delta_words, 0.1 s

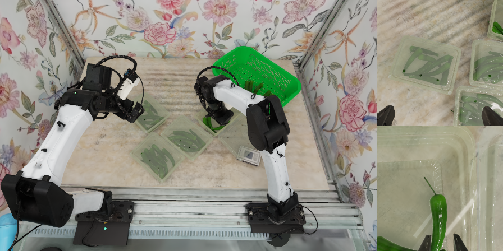R 156 835 513, 33 94 5, 61 -17 -78, 24. L -193 656 468, 33 80 51, 83 1 -56, 90. Camera 885, 1 86 51, 100 -1 0

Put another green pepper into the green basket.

R right 5 down 20 away 8 tipaway 1 ccw 1 tipright 1 close 1 L open 1
